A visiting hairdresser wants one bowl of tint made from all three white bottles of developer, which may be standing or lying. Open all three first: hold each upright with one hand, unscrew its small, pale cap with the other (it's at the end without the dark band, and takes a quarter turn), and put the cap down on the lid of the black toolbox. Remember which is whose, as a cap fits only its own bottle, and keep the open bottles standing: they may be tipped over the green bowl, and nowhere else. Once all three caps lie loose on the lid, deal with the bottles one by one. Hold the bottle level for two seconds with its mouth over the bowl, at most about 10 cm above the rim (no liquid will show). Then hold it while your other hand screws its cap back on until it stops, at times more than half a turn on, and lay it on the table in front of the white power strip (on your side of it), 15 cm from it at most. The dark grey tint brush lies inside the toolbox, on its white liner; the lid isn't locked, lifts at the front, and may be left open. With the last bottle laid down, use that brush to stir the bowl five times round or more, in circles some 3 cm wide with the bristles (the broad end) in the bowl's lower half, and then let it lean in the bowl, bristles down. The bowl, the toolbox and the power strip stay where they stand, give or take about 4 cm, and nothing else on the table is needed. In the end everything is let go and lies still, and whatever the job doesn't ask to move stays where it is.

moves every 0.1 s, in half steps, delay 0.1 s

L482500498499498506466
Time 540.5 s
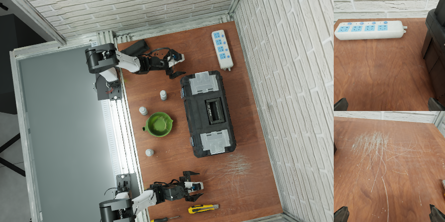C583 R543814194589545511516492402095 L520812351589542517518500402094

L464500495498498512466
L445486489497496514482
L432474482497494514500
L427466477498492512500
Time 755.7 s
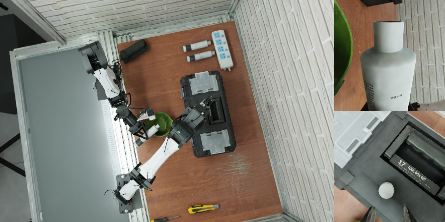C583 R536779281535584541575501434033 L474803253565530431509406468034

R504510509 L507484497476488528490
R507516516 L507480497482492517490
R510522520 L507480497488496508490
R510520520 L506480499491496504490
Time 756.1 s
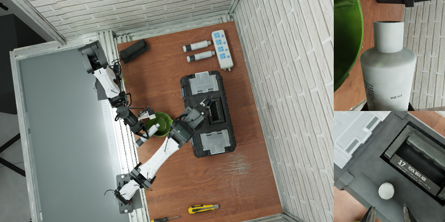C583 R536780282535585541575501434033 L474804253565531431521405476034

R510516519 L507478497493498503490
R510508519 L507478497494498501490
R510504519 L505480497
R510508519 L502488498
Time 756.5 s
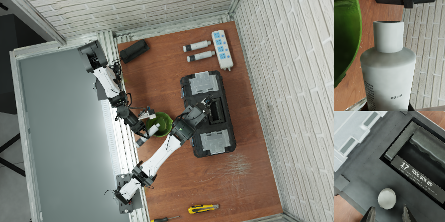C583 R537783283534585540575501434033 L475802252566530431522405479034

R510512519
R509510516
R507508514
R506504511
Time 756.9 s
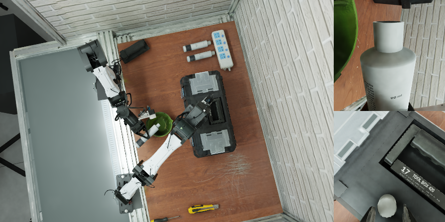C583 R538784284535585541575501434033 L475801252565530431522405479034

R504504511
R502504509
R502502509
R501498506
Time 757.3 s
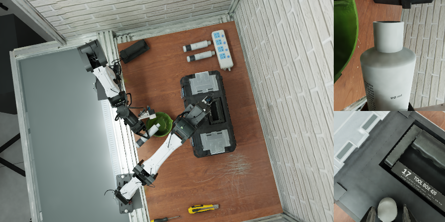C583 R538785285535585541575501434033 L475801252566530431522405479034

R501496504
hold
hold
hold
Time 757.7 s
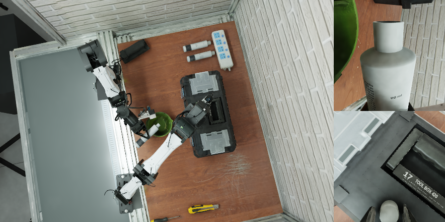C583 R539785286535584542575501434033 L475801252566530431522405479034

hold
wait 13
R500502500500500500467 L500494498509504488490
R500500500500500500467 L500490498517508475490
R500502500500500500481 L501486496524512464490
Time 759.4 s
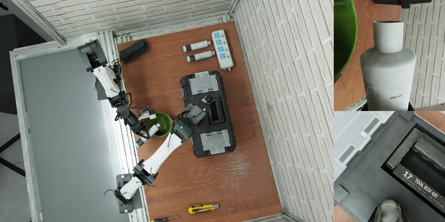C583 R538785286535584541575501434020 L475801252566530431518405476034

R500500500500500500481 L501484496529514459490
R500502500500500500481 L499484496530514455490
L496486497532514454490
L497484495531512451490
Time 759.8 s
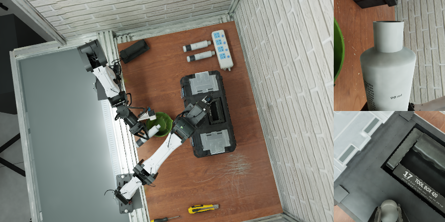C583 R538785286535584541575501434020 L475799252566526430497407463034

L496488497533512452490
L496490497533510452490
L493494494533510452490
L491498494533510452490
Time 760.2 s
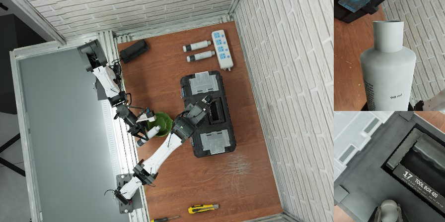C583 R538785286535584541575501434020 L476795251568520429474417452034

L491502494533510452490
L491506496535508452490
L490508498535508450490
R498502498 L488512498535506452490
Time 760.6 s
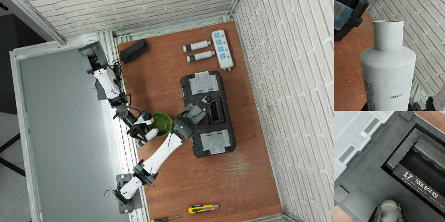C583 R538785286535584541575501434020 L476792250569513428453433443034

R497504495498500502490 L488514498535506452490
R492488490 L489514496537504452490
R487470485498498502490 L489514496538504455490
R478454477500492500490 L489512492540502455490
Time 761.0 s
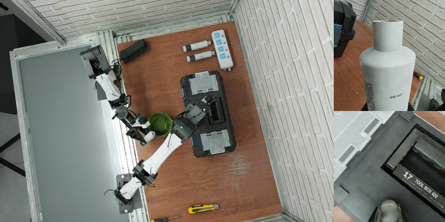C583 R538784285535584541575501434020 L476792248569508428438455435034

R474442470502488498490 L490510488542502458490
R463446451500480498490 L492508472539498459490
R452440435502474498490 L495500456536496463490
R446438425503472496490 L495498444529492467490
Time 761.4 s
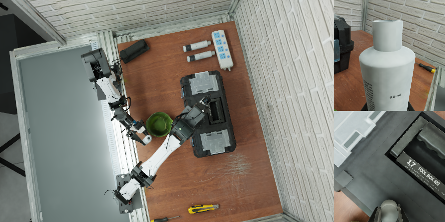C583 R532784280529587540579502439020 L475792244570507429431481430034

R453438423507472495490 L498500442522490474490
R471450445508478493490 L498508461516490483490
R468462446507478495490 L500516461513490486490
R462474445505478497490 L499520457510488490490
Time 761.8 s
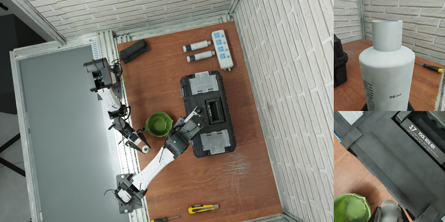C583 R526779269525587543585502447020 L476791236574505432433495426034

R459478442504480499490 L498522451508490491490
R456468438507478495490 L502528443505488495490
R454464435509476494490 L510534441503486496490
R453468433509476494490 L515538438501484496490
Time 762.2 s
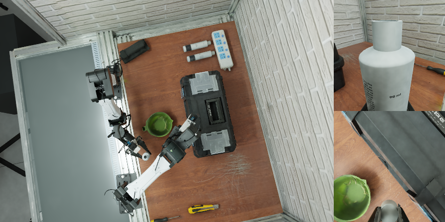C583 R518781259519588543589503454020 L477793226578503437437499422034

R451470432509476494490 L519546447500486498490
R449474432509474496490 L523550458500486498490
R445480431507472495490 L528552465500486498490
R457478450507476495490 L521542476502488498490
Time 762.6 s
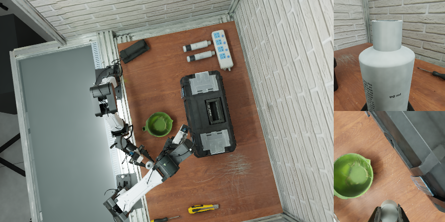C583 R511780247516587546592503462020 L481798217582500442442499418034

R451482449507476497490 L515548487502490500490
R446486444506476499490 L515554495502488500490
R438492428506474501490 L517566495502488500490
R448486444506478499490 L513562499505490503490
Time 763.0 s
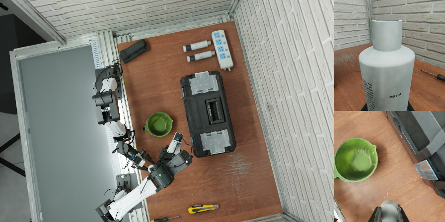C583 R505781238512587548595503470020 L484802214584498446446498416034

R444486447506478499490 L507560504505490503490
R438490446506476499490 L505552507504490503490
R430496432506474501490 L504560503502490502490
R442490447506478501490 L499558506505494503490
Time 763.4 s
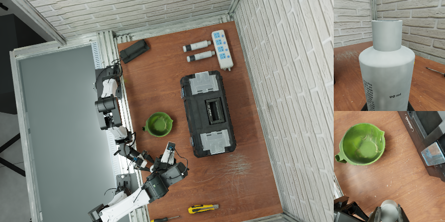C583 R499782229510586550597502477020 L486807213587498451451498413034

R439490448506476501490 L497550505505496503490
R437496450506476501490 L493536505
R434500443504478503490 L493532503
R443494459504480503490 L493536503505500503490
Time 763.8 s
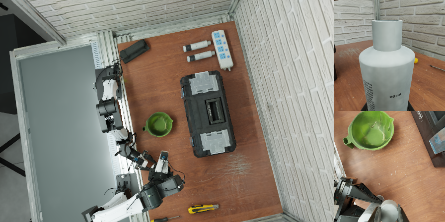C583 R493782220507586551599501484020 L486809214588498452452498412034

R447492470506480501490 L493538503507502504490
R450496473505482503490 L491536502507502504490
R451496471505486503490 L491536502507502504490
R454492476505488503490 L491536502507502504490
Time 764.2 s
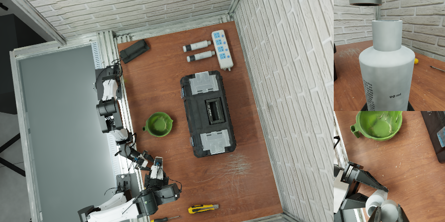C583 R489783215506586551599500489020 L486810214588498452452498412034

R459490483505488503490 L495534503507500504490
R463496490507490504490 L497524505506500501490
R467500493507492506490 L497514504
R469502493507494506490 L497508504
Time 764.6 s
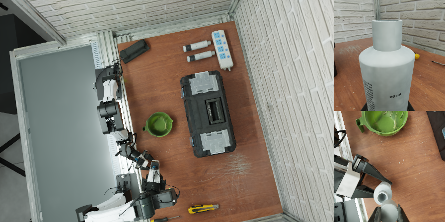C583 R486784212505585552600499492020 L486813214588500452452500412034

R473500494505494503490 L497504504
R473500494505494503490 L498504502
R476496497505496503490
R480490500507496504490
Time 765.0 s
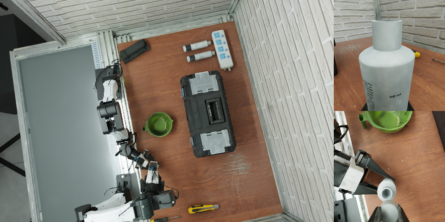C583 R484786211504586551600499494020 L486814214588501452452501412034

R481488502507496504490
R481488502507498504490
R481488502507498504490
R481488502505498503490
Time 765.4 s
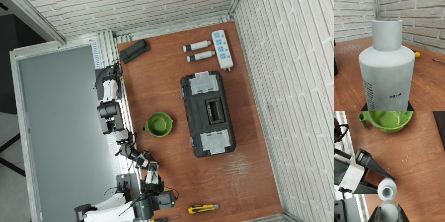C583 R484786211504585552600499494020 L486814214588501452452501412034

R483488503505498503490
R487492501
R494494501
R498496500
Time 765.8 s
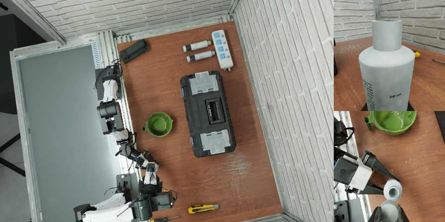C583 R482785211502584554600501495020 L486814214588501452452501412034

R502496500
R504496501
R504496501
R504496501
R504496501
R504498501
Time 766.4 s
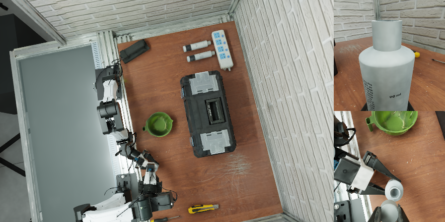C583 R482785211502584554600501495020 L486814214588501452452501412034

hold
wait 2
R505502505
R506504509
R510506512
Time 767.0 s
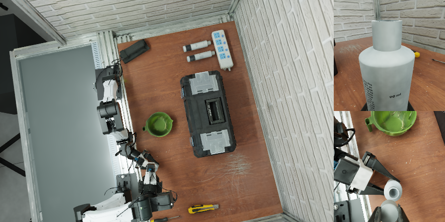C583 R482785211503584555600500495020 L486814214588501452452501412034

R508508512
R508512512
R508516512
R506518509
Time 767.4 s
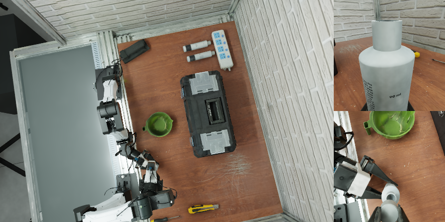C583 R483784213503583556600499496020 L486814214588501452452501412034

R505522505495502505490
R504528503495502505490
R502532500495502505490
R498536498495502505490
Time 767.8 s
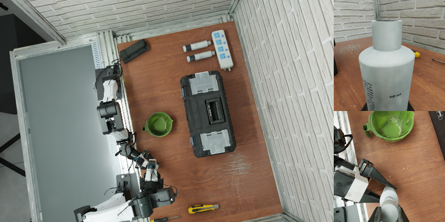C583 R484785215503583556600499495020 L486814214588501452452501412034

R499536496495502505490
R499536496495502505490
R499530496495502503490
R499530496495502503490
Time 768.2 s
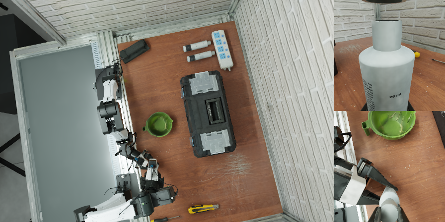C583 R484788215502583556600501495020 L486814214588501452452501412034

R499532496
R497530495
R497530495
R497530495
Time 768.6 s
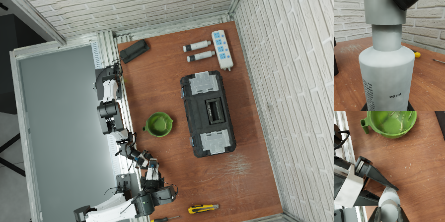C583 R484790215502583556600501495020 L486814215588501453453501412034

R497532495
R497526495
R497520495
R497516495
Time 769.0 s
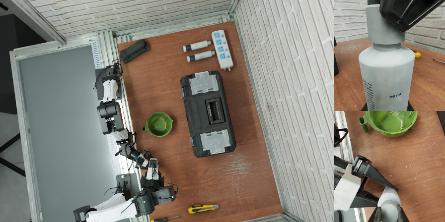C583 R484792215502583556600501495020 L486814215588500453453501412034

R497516495
R497516495
R497514495
R497512495
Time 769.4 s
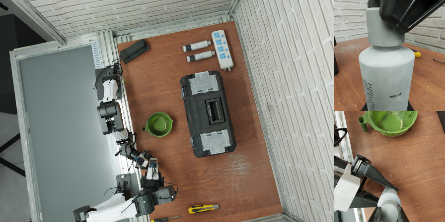C583 R484793215503583556600501495020 L486814215588501453453501412034

R496508497 L500496500
R496506497 L500492500
R498504498 L500492500
R498504500 L500492500
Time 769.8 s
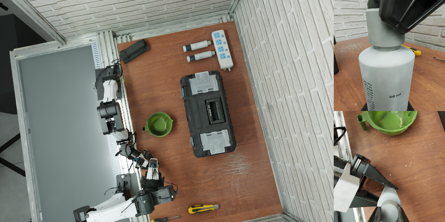C583 R484794215503584555600501494020 L486815215588502453453502412034

R498504500 L500492500
L500492500
L500492500
L500490500
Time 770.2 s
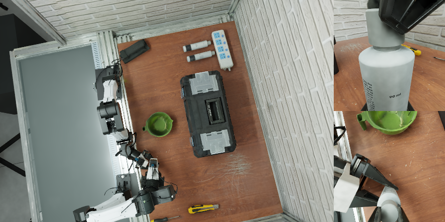C583 R484794215503584555600500494020 L486815215588502453453502412034

R498502500498498500514 L500490500
R498502500498498500510 L500492500
R498502500500500502508 L500492500
R502494500
R504492503 L502504502
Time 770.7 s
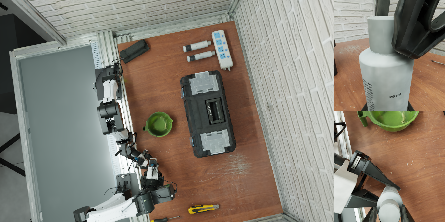C583 R484795214502585553600501495030 L486813214588499452452499412034

R504492503 L502504502
R502494498490498498500 L502506502
R502498492476496499500 L502506502
R504496491462492496500 L502504502
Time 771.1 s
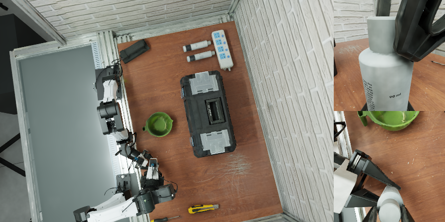C583 R483796214500587550600502496030 L486813214588499452452499412034

R506494489456490497500 L502504502
R507494487452490496500
R507494485450492496500
R506494483448492493500
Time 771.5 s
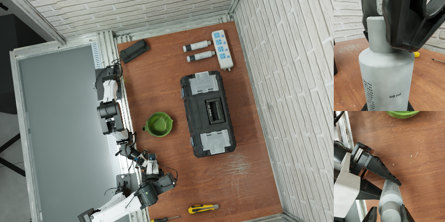C583 R483795215497595530600501505030 L486814214588501452452501412034

R504494480448492493500
R505492485455492493500
R506492491460492494500
R508492493468494495500
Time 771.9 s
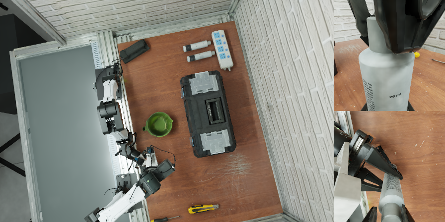C583 R483795215497600509599502513030 L486814214588501452452501412034

R508492491478498495500
R506492489487500495500
R504492489493502496500
R503492495495500497500
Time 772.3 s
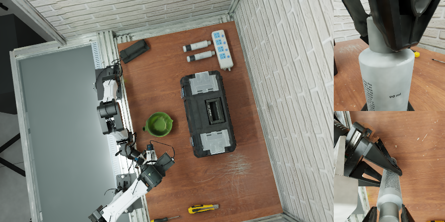C583 R484795214498600500599502514030 L486814214588501452452501412034

R503492496
R504492499
R502494498
hold
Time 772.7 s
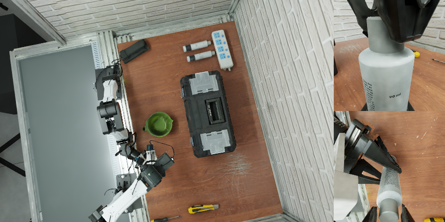C583 R484794214499600499599501514030 L486814214588501452452501412034

hold
hold
hold
hold
